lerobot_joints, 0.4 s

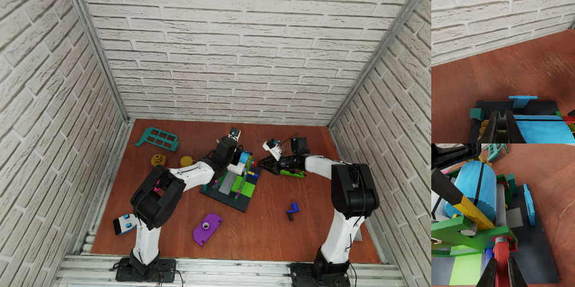R joints 6 114 68 -12 -54 -32, 418 -126 85, 22 84 -50, 85 -41 -32, 15. L joints -37 111 71 12 -12 -6, 458 -1 150, 81 -36 -47, -41 -91 0, 9. Camera -111 93 905, 61 -2 -79, 2 -100 4
{"right_j1.pos": 5.8, "right_j2.pos": 114.3, "right_j3.pos": 68.2, "right_j4.pos": -11.7, "right_j5.pos": -54.4, "right_j6.pos": -31.9, "right_grip.pos": 17, "left_j1.pos": -37.2, "left_j2.pos": 110.9, "left_j3.pos": 70.6, "left_j4.pos": 12.0, "left_j5.pos": -11.9, "left_j6.pos": -6.2, "left_grip.pos": 10}

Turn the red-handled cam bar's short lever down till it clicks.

{"right_j1.pos": 9.0, "right_j2.pos": 108.9, "right_j3.pos": 60.0, "right_j4.pos": 0.8, "right_j5.pos": -43.8, "right_j6.pos": -42.4, "right_grip.pos": 0, "left_j1.pos": -37.2, "left_j2.pos": 111.3, "left_j3.pos": 70.7, "left_j4.pos": 12.3, "left_j5.pos": -12.6, "left_j6.pos": -6.5, "left_grip.pos": 0}
